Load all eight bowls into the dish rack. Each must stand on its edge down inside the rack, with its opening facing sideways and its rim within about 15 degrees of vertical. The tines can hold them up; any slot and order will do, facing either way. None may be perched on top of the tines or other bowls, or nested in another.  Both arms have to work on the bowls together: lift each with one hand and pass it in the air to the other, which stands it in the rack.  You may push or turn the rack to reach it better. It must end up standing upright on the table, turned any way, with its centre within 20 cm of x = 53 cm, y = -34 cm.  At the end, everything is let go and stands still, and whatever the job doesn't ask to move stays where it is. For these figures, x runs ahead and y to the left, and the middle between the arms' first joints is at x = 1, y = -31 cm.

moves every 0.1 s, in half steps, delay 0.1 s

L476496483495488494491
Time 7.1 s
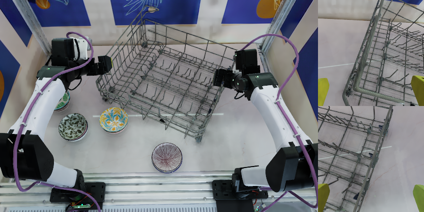C559 R568681386503577564599508486093 L440670399531560573594472483093

L450492467486474487491
L451492466487476488495
L443488455486470485491
L440488448486468482491
L427494441482460478486
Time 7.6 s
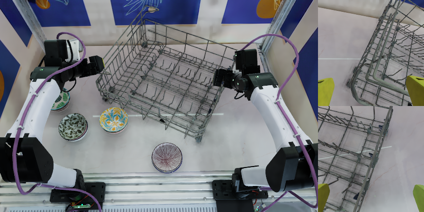C559 R568681386503577564599508486093 L432671395526564573594465497079

L424502438479458477490
L431512439478458475486
L436520441477458473491
L439524441477458473486
L441524442477458473490
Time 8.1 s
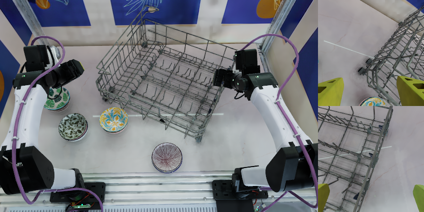C559 R568681386503577564599508486093 L416673387514570570585455527057

L443528446479458472486
L446532447479458472491
L449536448481458472487
L450538451482460473491
L452542455481460472495
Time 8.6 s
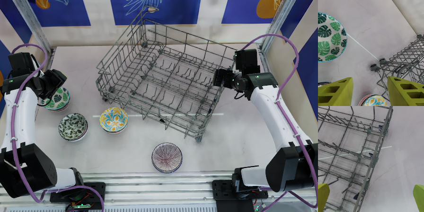C559 R568681386503577564599508486093 L402679379505577564566449556035

L454546458483460471500
L456554462482460469500
L457568464479460468500
L462572470479462468500
L470566472482466469500
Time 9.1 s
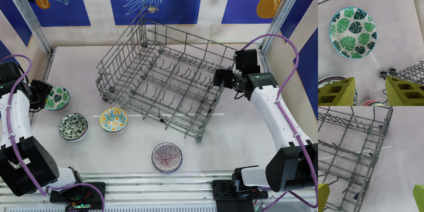C559 R568681386503577564599508486093 L390688372499583556540449576033

L477552478487472475500
L486544485492476479500
L491538491494482483500
L489534496495486487500
L488528499498488487500
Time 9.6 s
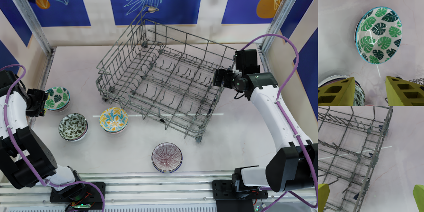C559 R568681386503577564599508486093 L385698368501588548520453586033

L491524500499490489500
L494520501500492491500
L494520501500492491500
L494522501500492491500
L496522500498492492500
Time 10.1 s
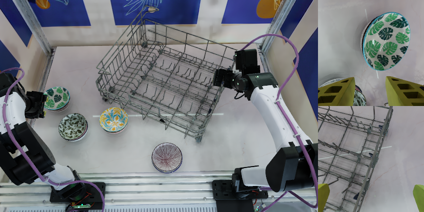C559 R568681386503577564599508486093 L383702368500588547513454588033

L498516501499496494500
L500510500499498494500
L502506499
L502506499
L502504499
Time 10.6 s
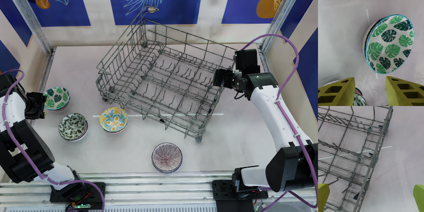C559 R568681386503577564599508486093 L382704368501589546510454588033

L502504499
L502504499
hold
L504500500
hold
hold
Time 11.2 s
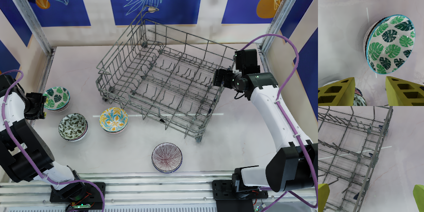C559 R568681386503577564599508486093 L382704368502589546509454588033

hold
hold
L501528511498490501500
L500556522496480500500
L498566528495476503500
L491558531496482506500
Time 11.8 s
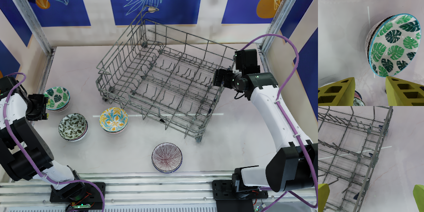C559 R568681386503577564599508486093 L384709368503590544503455589033

L481542534501488511500
L477528530504492512500
L482522522503494510500
L488512515501496511500
L490508512501498511500
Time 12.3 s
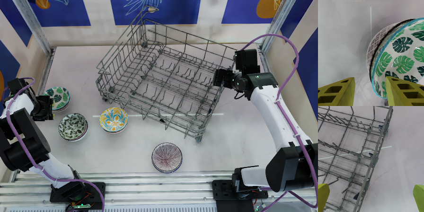C559 R568681386503577564599508486093 L383717373501590544498456590033

L491506509500500509492
L493506504499500507492
L492504502497500508495
L492504502497498508500
L492504502497498508500
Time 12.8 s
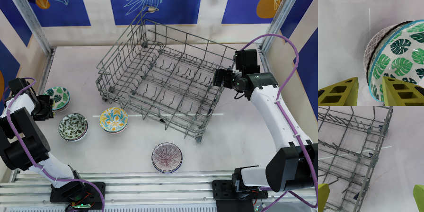C559 R568681386503577564599508486093 L383718374500589545498455589025

L495504503499500507500
L496502502500500504495
L497502499499500503495
hold
hold
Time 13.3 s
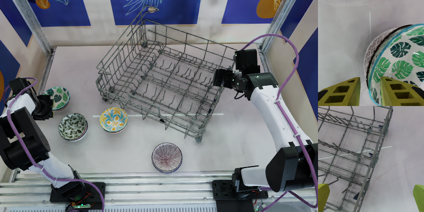C559 R568681386503577564599508486093 L382718374497590544499456590021

hold
hold
L503500501500500500480
L503500501500500500480
L503500501500500500495
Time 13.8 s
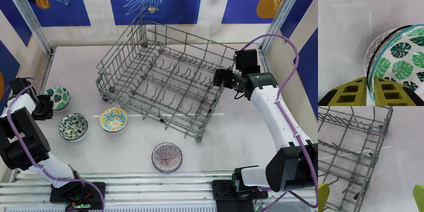C559 R568681386503577564599508486093 L382718374497590544499456590005

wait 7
L501492497
L501482497
L501464497
L501448497
L499422498
L498402501
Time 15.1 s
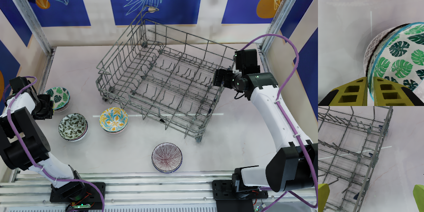C559 R568681386503577564599508486093 L382717373498591542498458591004

L496410505505500502497
L496424509511502504498
L498440510511502504498
L496448511513502504498
L492446515514502506498
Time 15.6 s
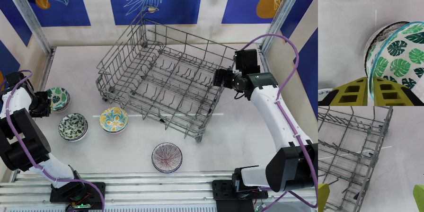C559 R568681386503577564599508486093 L383712372499593537497463593004

L491446518516502505498
L491450518514502506498
L495464516512502505498
L500484509507502501498
L502498504
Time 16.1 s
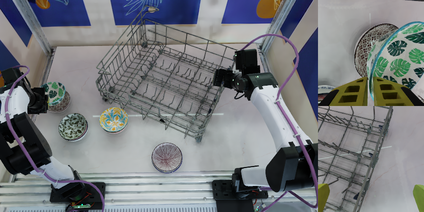C559 R568681386503577564599508486093 L382706373496590543498457590004

L502502504
L505502504
L502502504
hold
hold
